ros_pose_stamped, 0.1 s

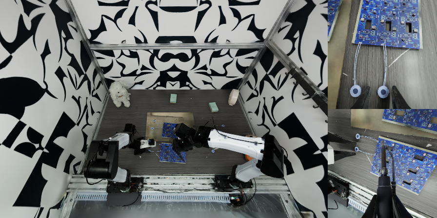R 162 18 135, 12 40 -91, 18 -91 -38, 23. L 199 184 25, 0 -64 -77, -100 2 -2, 29. Camera -131 93 900, 60 -2 -80, -3 -100 0
right_pose: {position: {x: 0.1616, y: 0.0183, z: 0.1350}, orientation: {x: -0.974, y: -0.079, z: -0.078, w: 0.199}}
right_gripper: {position: 0.0226}
left_pose: {position: {x: 0.1986, y: 0.1836, z: 0.0252}, orientation: {x: 0.658, y: -0.674, z: 0.243, w: 0.234}}
left_gripper: {position: 0.0286}

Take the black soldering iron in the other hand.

right_pose: {position: {x: 0.1991, y: 0.0299, z: 0.1575}, orientation: {x: -0.939, y: 0.015, z: -0.136, w: 0.315}}
right_gripper: {position: 0.0000}
left_pose: {position: {x: 0.1991, y: 0.1822, z: 0.0604}, orientation: {x: 0.666, y: -0.662, z: 0.239, w: 0.245}}
left_gripper: {position: 0.0291}
